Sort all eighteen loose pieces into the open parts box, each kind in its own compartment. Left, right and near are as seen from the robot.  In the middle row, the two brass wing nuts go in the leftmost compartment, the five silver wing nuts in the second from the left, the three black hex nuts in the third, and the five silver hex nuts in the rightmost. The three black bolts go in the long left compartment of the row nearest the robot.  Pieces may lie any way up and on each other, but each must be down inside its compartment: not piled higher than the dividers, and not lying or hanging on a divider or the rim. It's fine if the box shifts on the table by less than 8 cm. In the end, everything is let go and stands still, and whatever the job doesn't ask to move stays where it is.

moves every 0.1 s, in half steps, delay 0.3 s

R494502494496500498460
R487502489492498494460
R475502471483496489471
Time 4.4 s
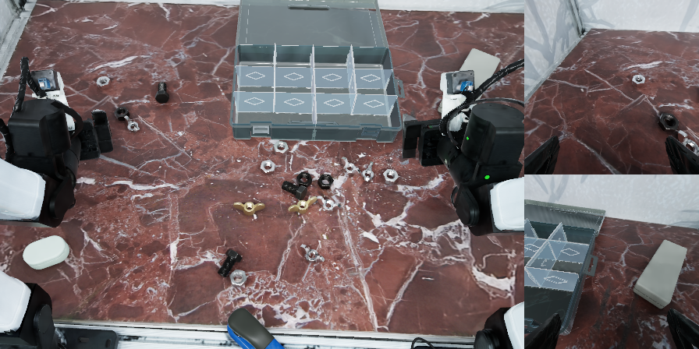C559 R573659373496538592599490509094 L418663374476542587597506523095

R458496458477492483491
R439494437465486476495
R432506421452484468500
R425512406438480463500
R427522391430480457500
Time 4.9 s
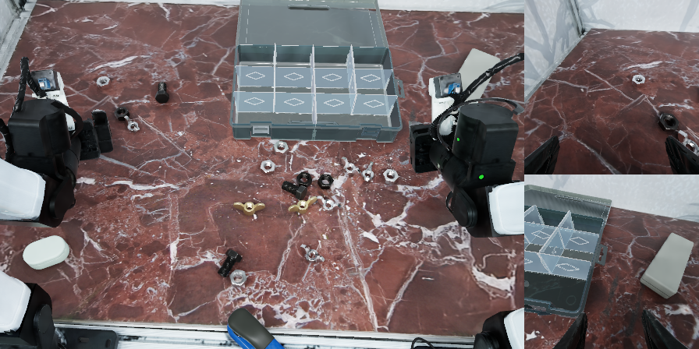C559 R566659368494547588598485514047 L418663374476542587597506523095

R424530372420474454500
R423532356414472452500
R424534345410468454500
R428538339406466457500
R438542341410466462500
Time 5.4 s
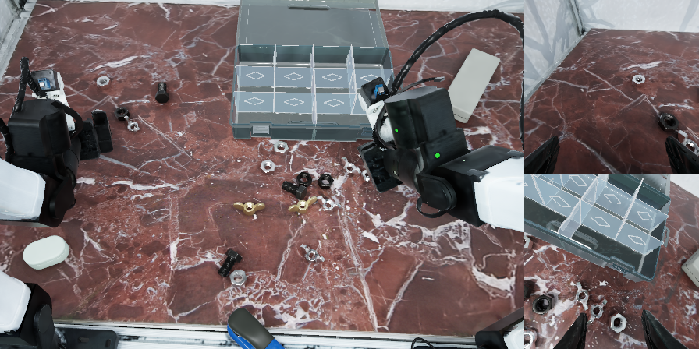C559 R542657351490576564586475544047 L418663374476542587597506523095

R442536347414466468500
R458538370427472478500
R469538391437478483500
R488532420455488488500
R497524444470492493500
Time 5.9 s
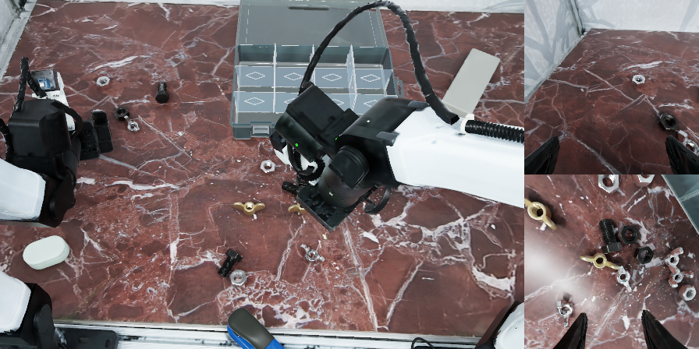C559 R522663328497598520565487575047 L418663374476542587597506523095

R502510464482496497500
R507506474486498497500
R509504476488498495500
R509504478488498495500
R509504478490498494500
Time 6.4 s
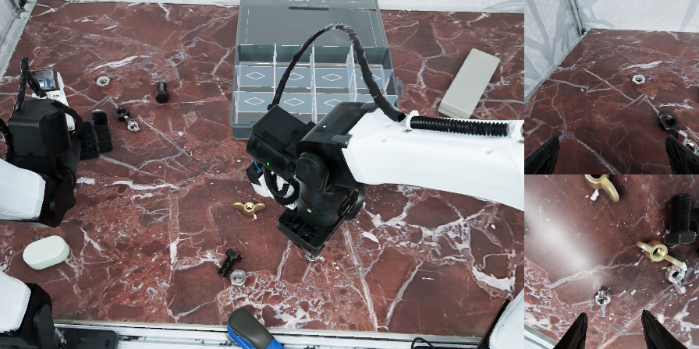C559 R519668322499600506561496579047 L418663374476542587597506523095

R509504478490498494500
R509502482490500496500
R507502486492500496500
R506500492
R504500496
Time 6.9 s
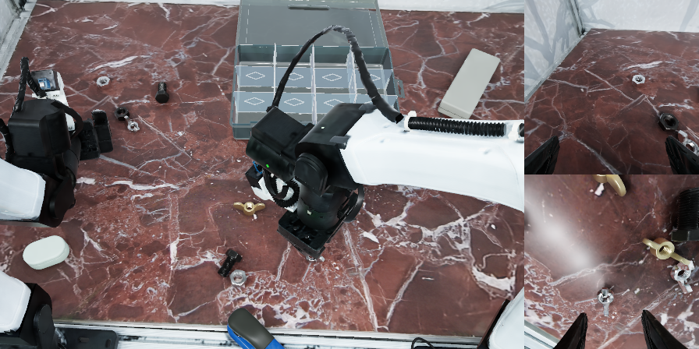C559 R520668320500600503561498579047 L418663374476542587597506523095

hold
hold
R498498504
hold
hold
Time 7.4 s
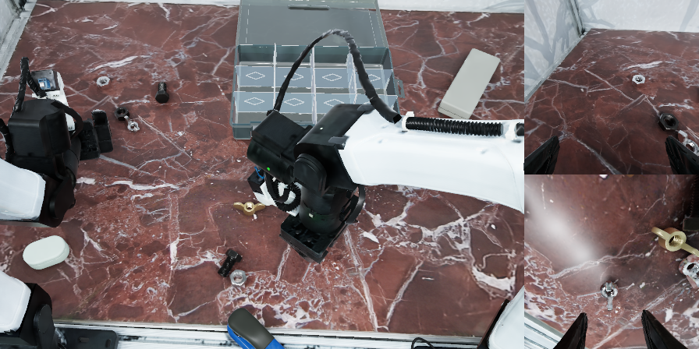C559 R520669318501600500561499579047 L418663374476542587597506523095

R498498504
hold
R498514498
R496530494
R496544494
R500554492
R500546494
R498536498
R496524500
R498518498
R502516496
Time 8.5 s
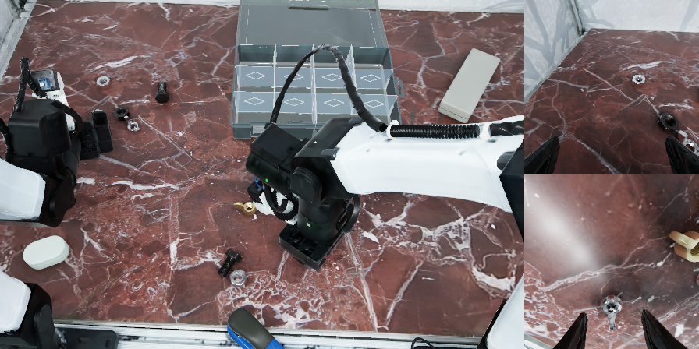C559 R520675318502600500560499580047 L418663374476542587597506523095

R504514494
R506514494
R504510494
R500504498
hold
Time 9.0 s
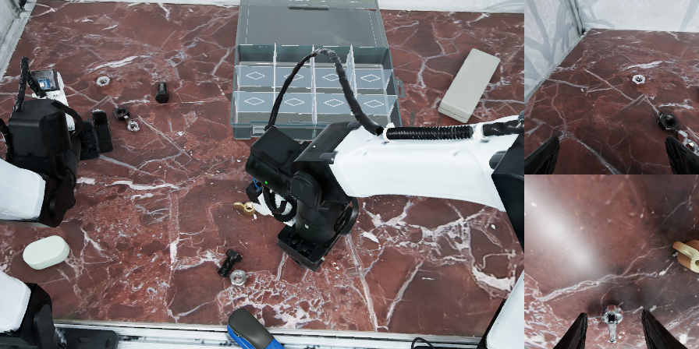C559 R520677318501600500560499580047 L418663374476542587597506523095

hold
hold
hold
R502500500502500500463
R502500500502500500463
R502500500502500500480
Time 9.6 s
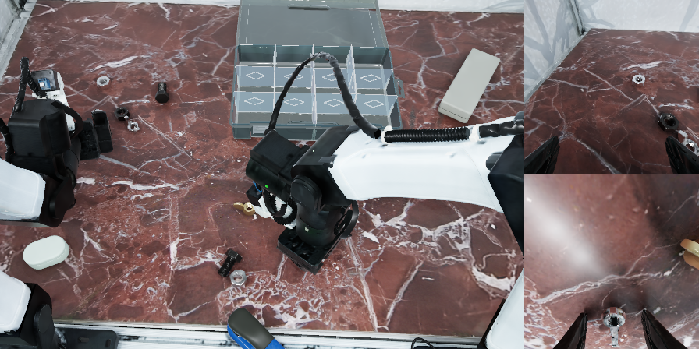C559 R520677318501600500561499579047 L418663374476542587597506523095

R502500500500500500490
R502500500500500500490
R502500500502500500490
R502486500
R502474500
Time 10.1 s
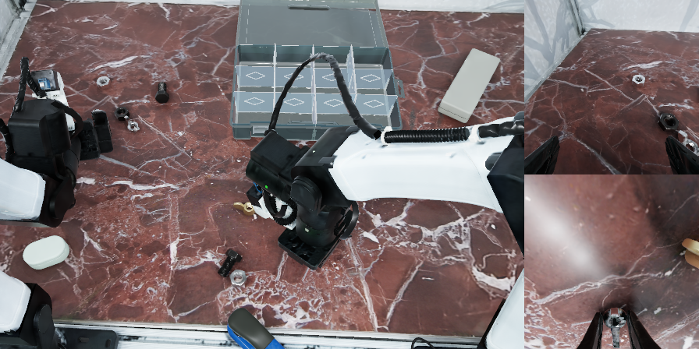C559 R520678318501600500561499579020 L418663374476542587597506523095

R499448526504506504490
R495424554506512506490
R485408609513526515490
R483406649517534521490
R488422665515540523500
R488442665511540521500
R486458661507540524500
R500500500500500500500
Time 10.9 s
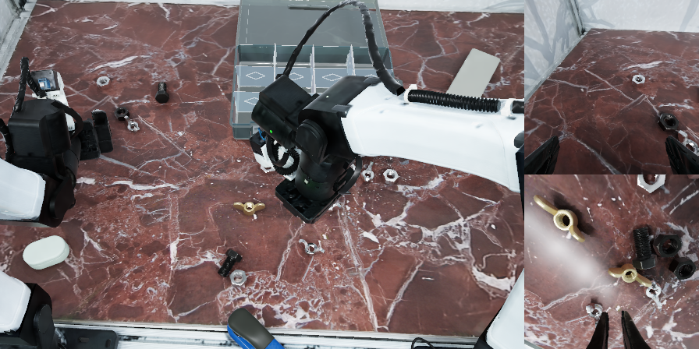C559 R518663338492599510574499568010 L418663374476542587597506523095

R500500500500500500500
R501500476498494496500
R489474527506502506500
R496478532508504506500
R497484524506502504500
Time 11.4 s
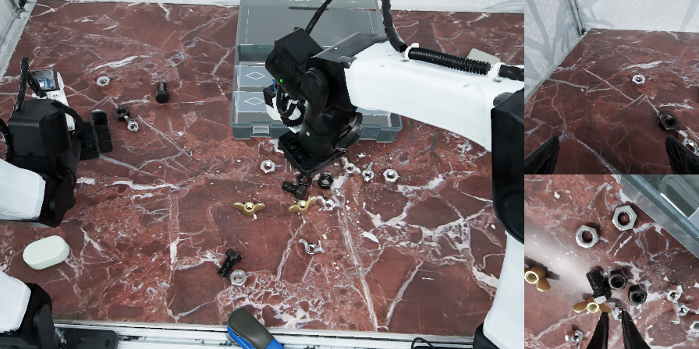C559 R518663348491599510580501560010 L418663374476542587597506523095

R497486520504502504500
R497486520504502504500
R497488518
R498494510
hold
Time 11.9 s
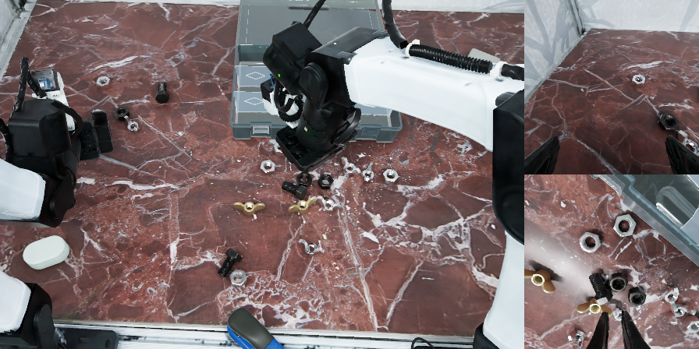C559 R517661350490599513581501559010 L418663374476542587597506523095

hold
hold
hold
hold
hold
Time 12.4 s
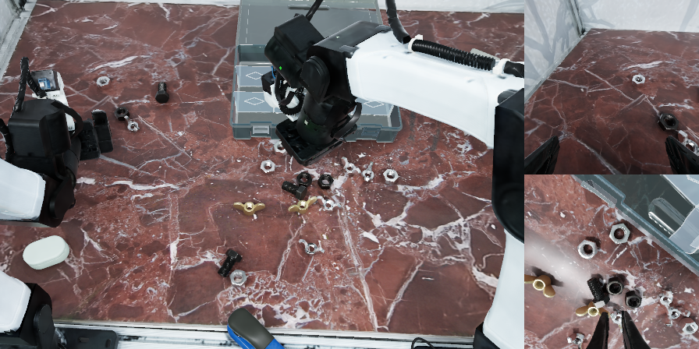C559 R517661352489598514581501559010 L418663374476542587597506523095

R501502488500494498536
R501504476498488496536
R505506440496472490519
R509508405493458486500
R512508371491444482500
R511498361493436482500
R512506385495444486500
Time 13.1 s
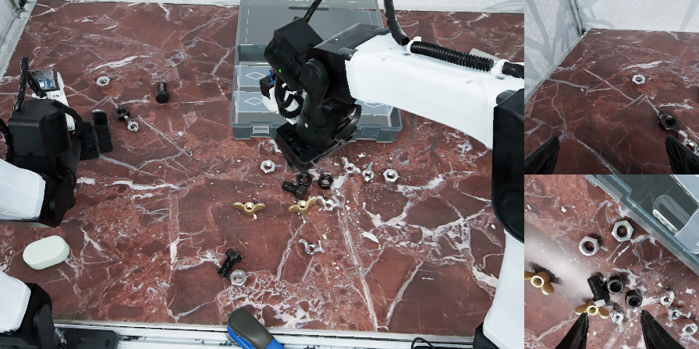C559 R518663347491599510576500565045 L418663374476542587597506523095

R516522411495454488500
R517538447498470490500
R513542473500482494500
R504540492504490500500
R500544498504494500500
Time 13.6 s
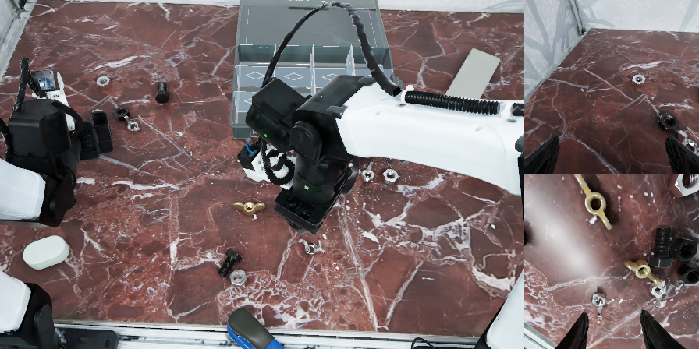C559 R519667326498600502551500586045 L418663374476542587597506523095

R502544496
R502540494
R504528494
R504520494
R508514492
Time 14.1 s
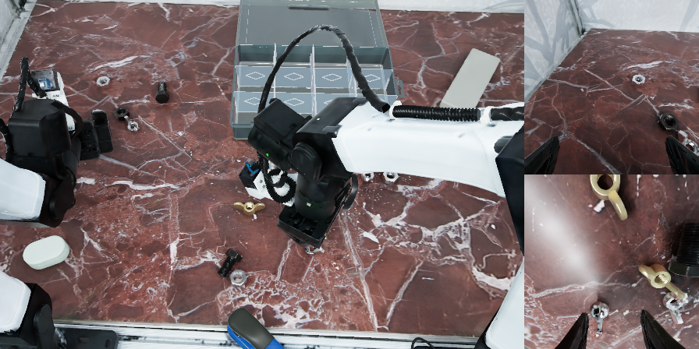C559 R518674326498600502549499587045 L418663374476542587597506523095

R510514490
R511514487500496496500
R511514487500496496500
R510510490
R502502494
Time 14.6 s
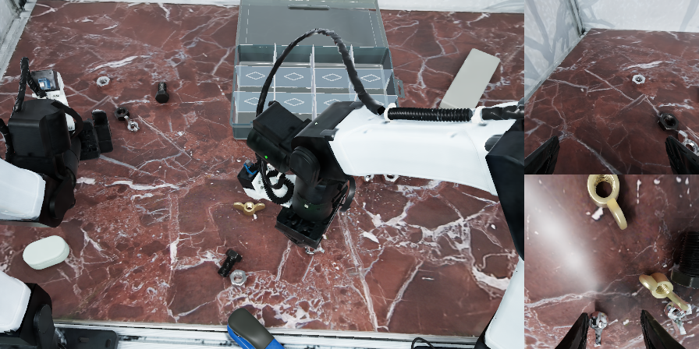C559 R518675326497600504549499587045 L418663374476542587597506523095

hold
hold
hold
hold
hold
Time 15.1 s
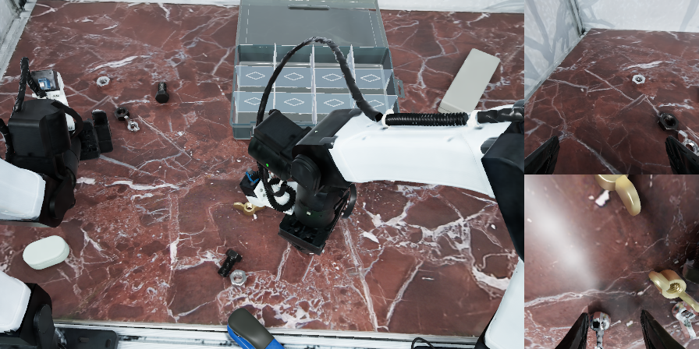C559 R519676325498600503547498588045 L418663374476542587597506523095

R504498492498500498500
R505500482498498496500
R507504476496498496500
R507504474
R505502482498502498500
R502498490
R500496496
R502496496
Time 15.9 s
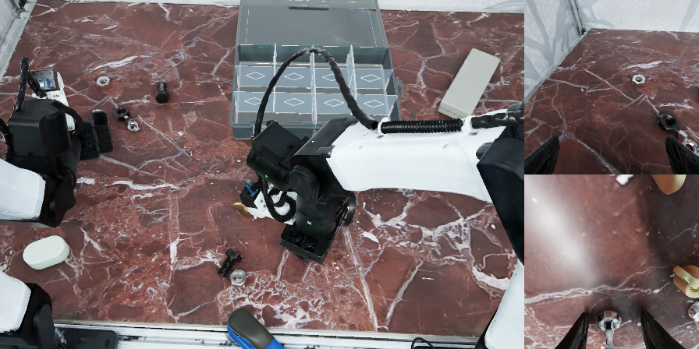C559 R520678321501600501544498590045 L418663374476542587597506523095

R502496496
R500496496
R500496496
R500496498
R502496498
hold
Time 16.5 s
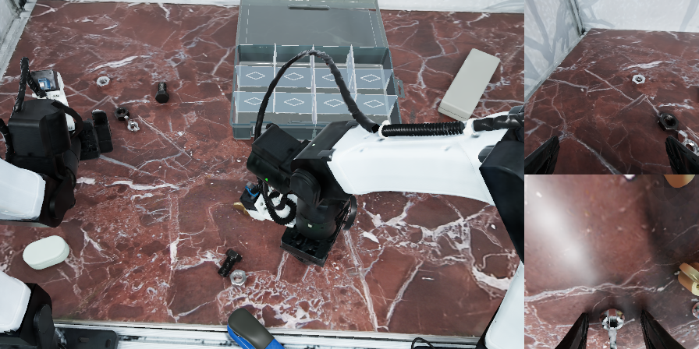C559 R520678321501600502545498589045 L418663374476542587597506523095

hold
hold
hold
hold
hold
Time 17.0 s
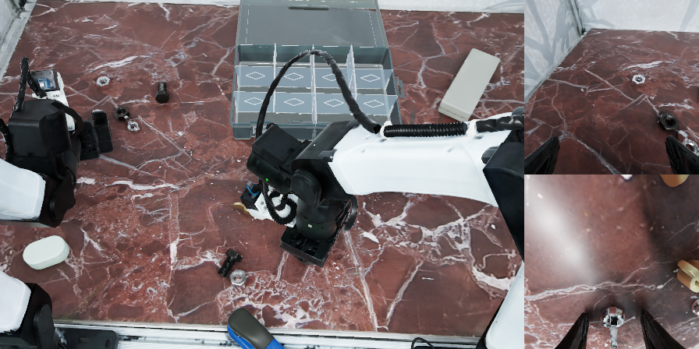C559 R520678320501600502546498589045 L418663374476542587597506523095

hold
R498500500498500500464
R498500500498500500464
R498500500498498500481
R496500502500498500490
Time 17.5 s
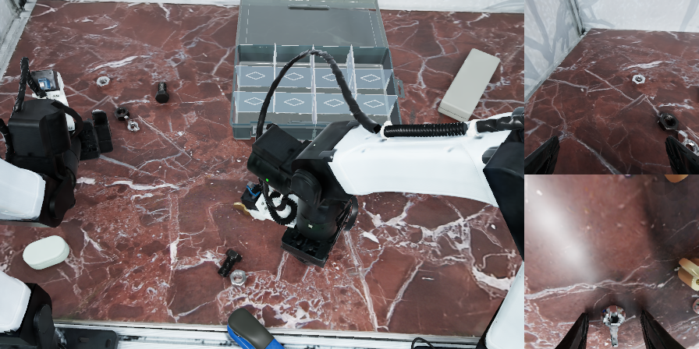C559 R520678320501600502546498589028 L418663374476542587597506523095

R496500502500498500490
R496500502500500500490
R496488502
R496474502
R495446526502508504490
R494424548504514506490
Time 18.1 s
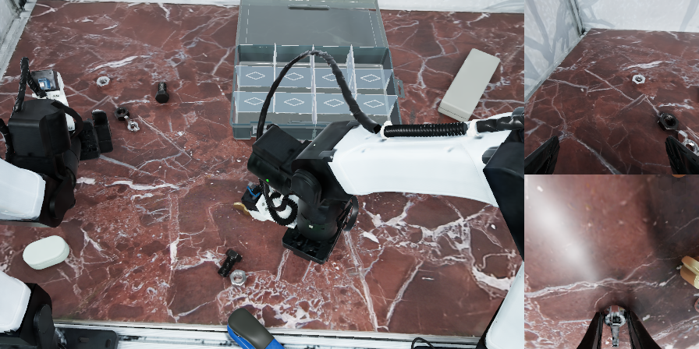C559 R520677320501600501546499589021 L418663374476542587597506523095

R491412595511530513490
R492414629513542519490
R493434651513552521490
R492456657509554522490
R486482657505556524490
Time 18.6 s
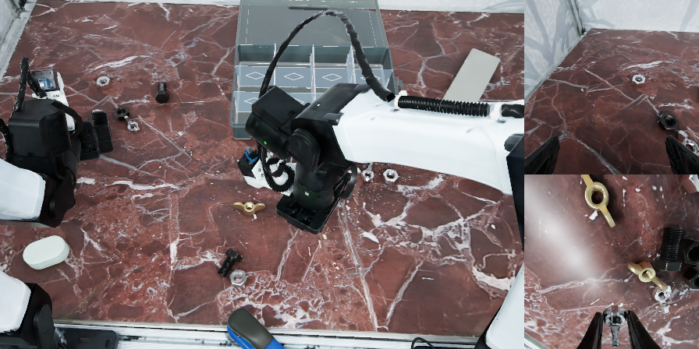C559 R517663334494600507556498583021 L418663374476542587597506523095

R482490661503556528490
R478492665504558532490
R474494671506558536490
R476502657504554536490
R477510641502548534490
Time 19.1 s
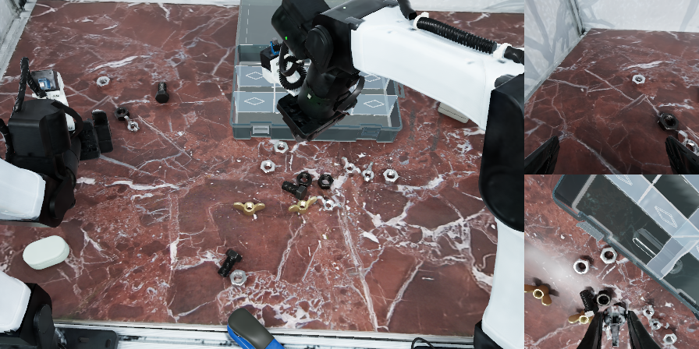C559 R516655367483597518582504557021 L418663374476542587597506523095

R479522609501538528490
R482532583501530524490
R484542549501518516490
R486544535503512512490
R487546529506506510490
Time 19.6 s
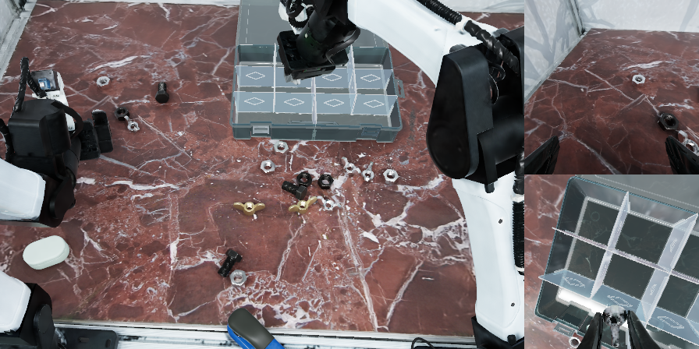C559 R514658392473593525593519531021 L418663374476542587597506523095

R489552525506504508490
R493552520506504506490
R493542522506504506490
R493534520506502504490
R493526520506502504490
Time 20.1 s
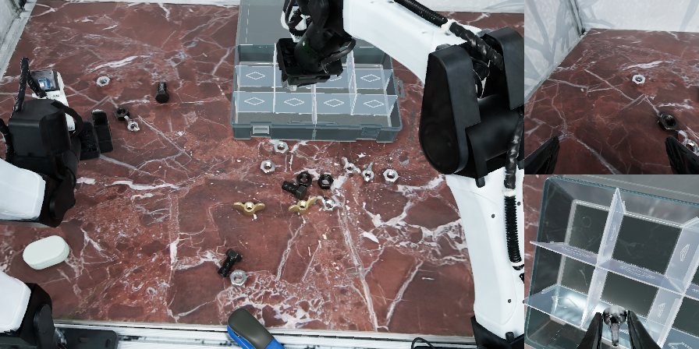C559 R513665394471592525594522528021 L418663374476542587597506523095

R495524518504502504490
R497522516
R497524514
R497522514
R497520516
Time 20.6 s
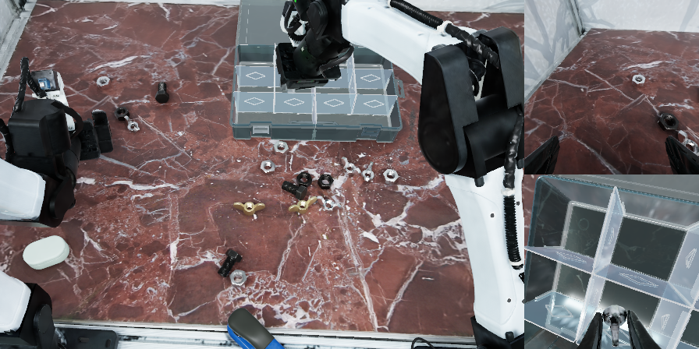C559 R512667395470592526593522528021 L418663374476542587597506523095

R499518512
R500512508
R500504506
hold
hold
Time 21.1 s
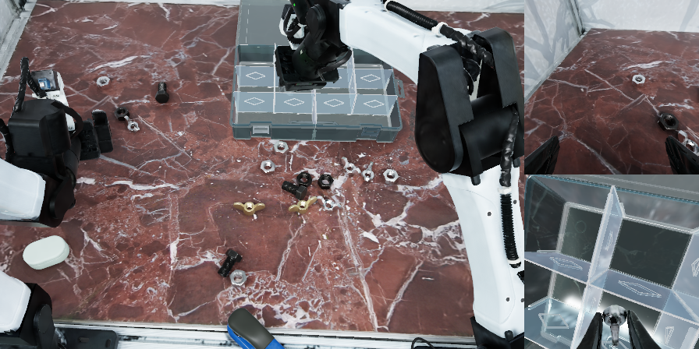C559 R512670396470591527593523527021 L418663374476542587597506523095

hold
hold
R500500500500500500514
R500498500500500500506
hold
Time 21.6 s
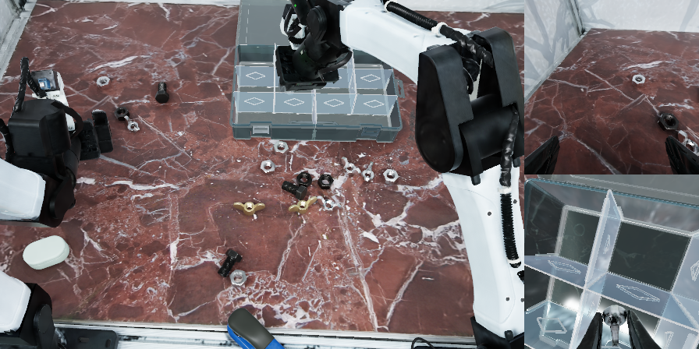C559 R512670397469591528593523527021 L418663374476542587597506523095

hold
hold
hold
hold
R502486498
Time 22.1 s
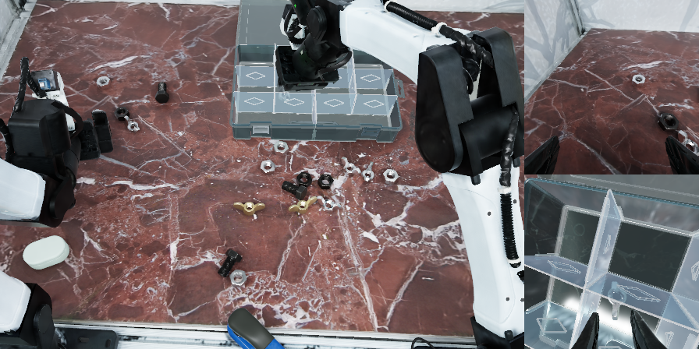C559 R512670397469591528593523527027 L418663374476542587597506523095

R504476496
R508440492
R513406487
R505382448508506492512
R498372408513512483512
R493400364519520473507
R476434343524524467500
R484504367525526469500
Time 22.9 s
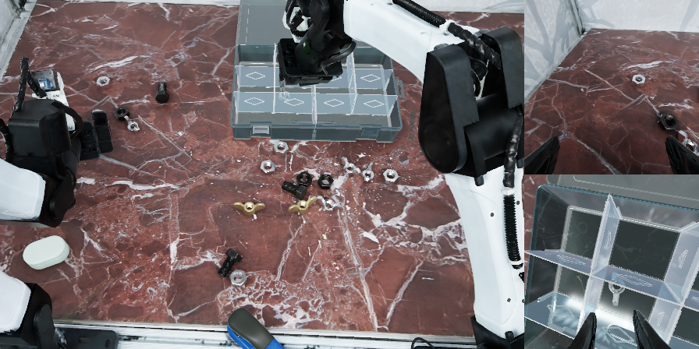C559 R514661391473592527595520524037 L418663374476542587597506523095

R498550410525528475500
R510564465523526483500
R516554501524524491500
R503520522524516499500
R499510522520510501500
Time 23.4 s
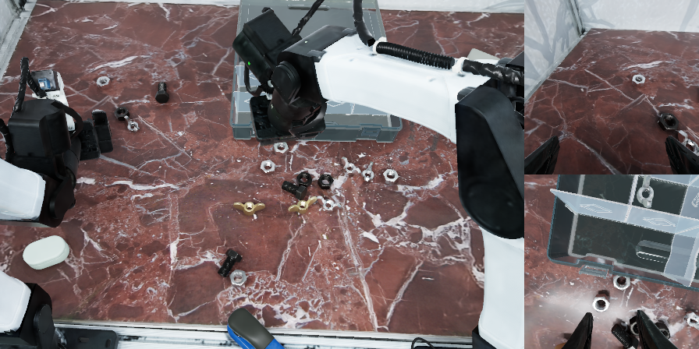C559 R509666361493595532598501519037 L418663374476542587597506523095

R499504516514506499500
R502504510512504497500
R504504506508502496500
R506504502506502494500
R506502502506502494500
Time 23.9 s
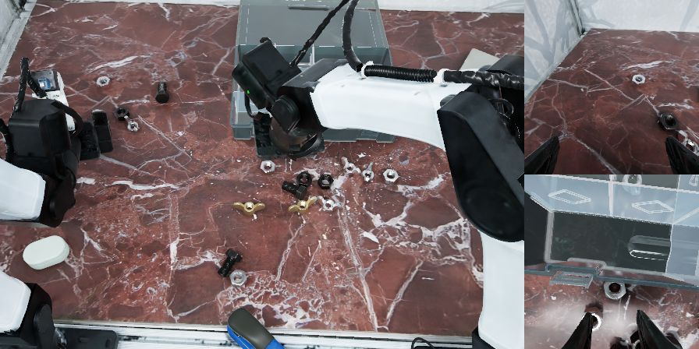C559 R509669364494591540599502512037 L418663374476542587597506523095

R506502502506502494500
R506502502506502494500
R506502500504502494500
R504502498
R504502498
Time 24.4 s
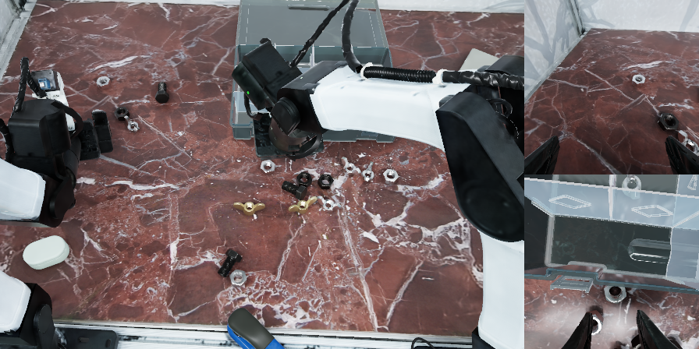C559 R509669364494591542599501512037 L418663374476542587597506523095

R504502498
hold
hold
hold
hold
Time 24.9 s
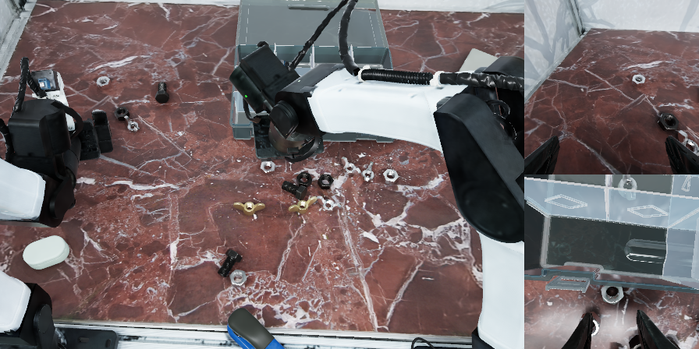C559 R510670364497590543599498511037 L418663374476542587597506523095

R498512506500498500500
R497526512500496500500
R497536516
R497540520
R495528518500494502500
R495518520502494504500
R497508518502496504500
R497504514
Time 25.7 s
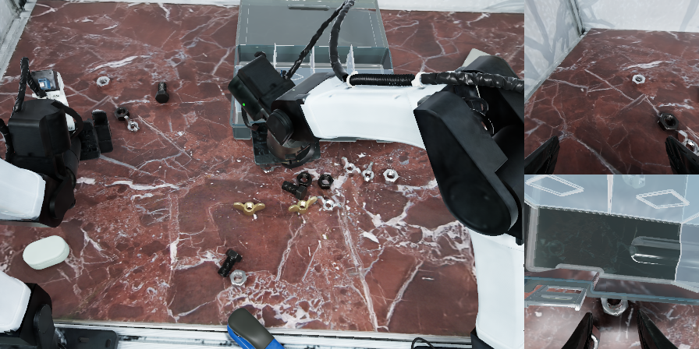C559 R509676365498591542599497512037 L418663374476542587597506523095

R496502508
R498502508
R498502506
R498502506
R500502504
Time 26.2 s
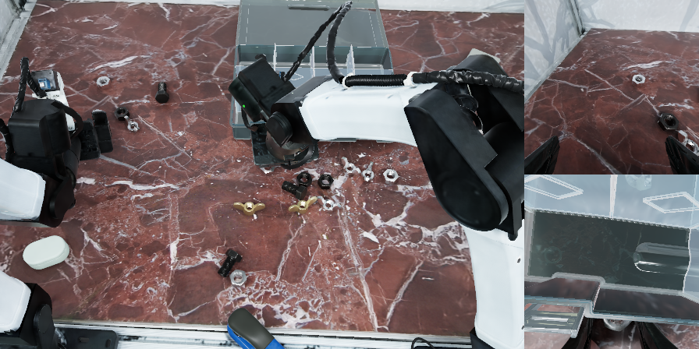C559 R508677366497590543599498512037 L418663374476542587597506523095

hold
hold
hold
hold
hold
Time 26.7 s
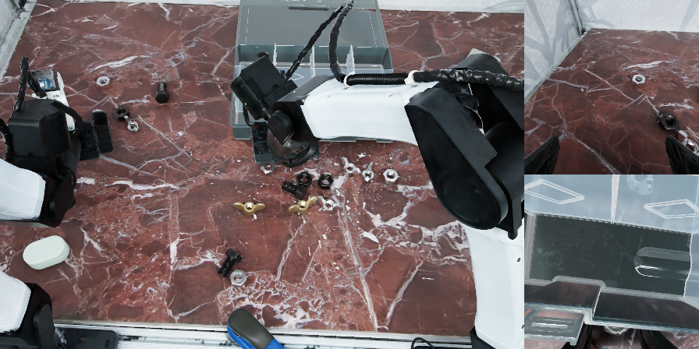C559 R508678367495590543599499513037 L418663374476542587597506523095

R500500498498500500474
R500500498498500500474
R502500500500500500486
R502500500500500498489
R502500498500500498489
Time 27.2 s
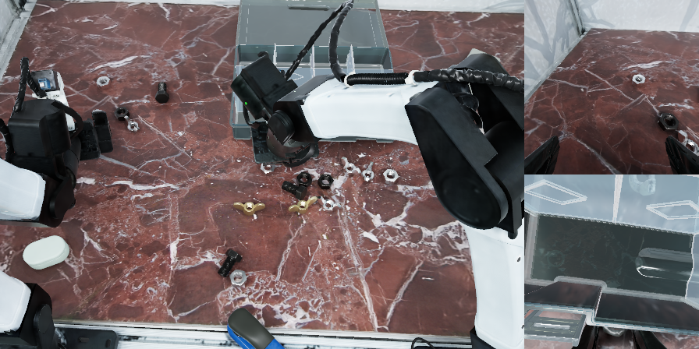C559 R508678367495590543599499514024 L418663374476542587597506523095

R502500500500500498489
R502488494
R503476488
R508434490
R510394492498500500490
R527344511496502504490
R538302536499504512490
R577310564493508518490
R610344573485508517490
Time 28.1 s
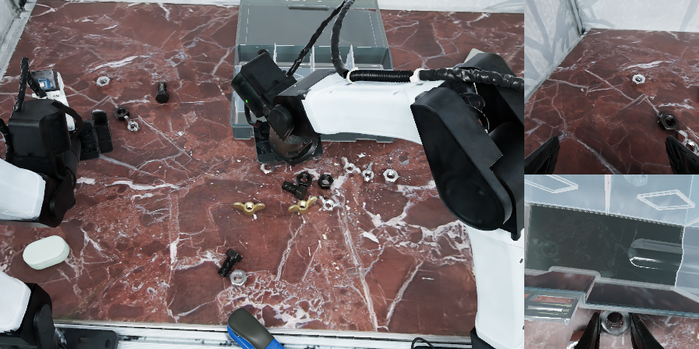C559 R510672366497592538599497514024 L418663374476542587597506523095

R632410574475506517490
R634462570467502518490
R613528561463498516490
R595564551463494516490
R559572529471492515490
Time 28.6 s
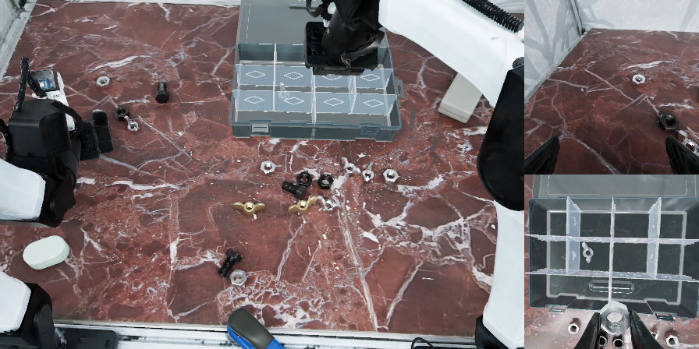C559 R533643388490593536599510501024 L418663374476542587597506523095

R533562520483492515490
R502542506493490512490
R484530505500490510490
R480530503504492508490
R482536505504494506490
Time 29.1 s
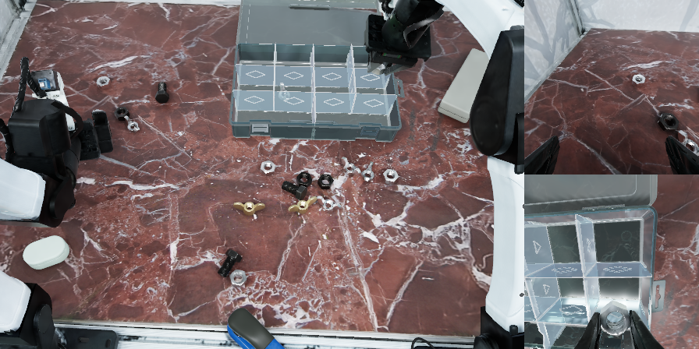C559 R551660396486597517599515496024 L418663374476542587597506523095

R484536507506496506490
R485532513508496506490
R485530511506498506490
R485522513506498506490
R485512511506498506490
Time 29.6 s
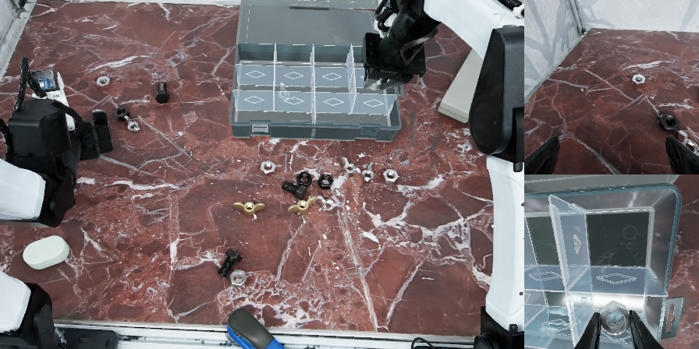C559 R551669395484597516599516498024 L418663374476543587597506523095

R484506509504498506490
R484500505504498506490
R484496505504498506490
R486496503502498504490
R486492503
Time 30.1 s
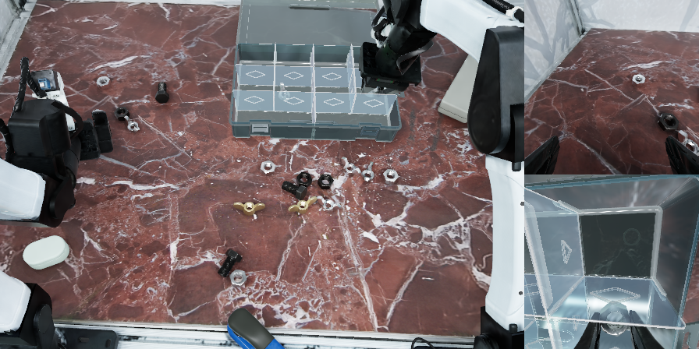C559 R550672397484597518599517498024 L418663374476543587597506523095

R490492502
R490492502
R492492502
R494494502
R496494502
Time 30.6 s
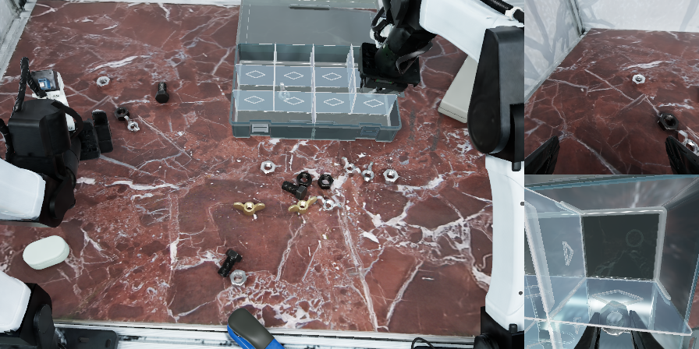C559 R550673397482597518598518498024 L418663374476543587597506523095

R498494504
R500494504
R500494502
R500494502
R500494502
R500494502
R500494502
R500496502
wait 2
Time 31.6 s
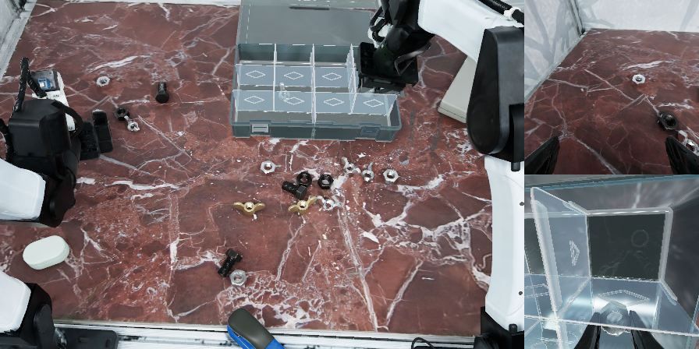C559 R549672397482597518598519499024 L418663374476543587597506523095

hold
hold
R500498500500500500514
R500498500500500500506
hold
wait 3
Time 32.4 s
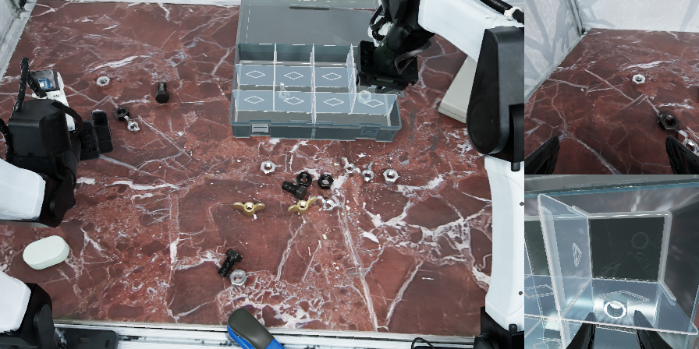C559 R549672397482597519598519499029 L418663374476543587597506523095

hold
R502486496
R504472496
R506432492
R510394490
R479388447504472492500
R449394402505444484500
R415436358503414474500
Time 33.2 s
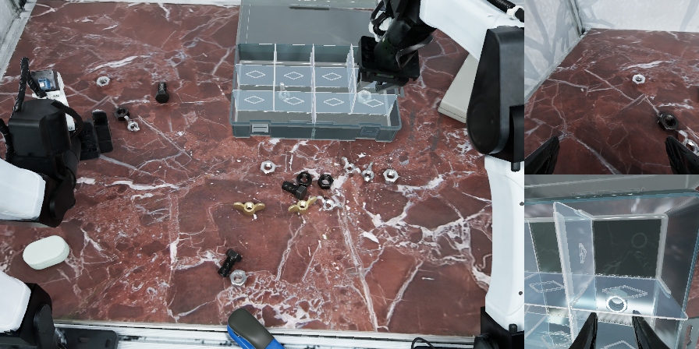C559 R549666398482597519598519499029 L418663374476543587597506523095

R398480343502398468500
R402526345500392464500
R415550354502392464500
R424556376507398470500
R429556391509402476500
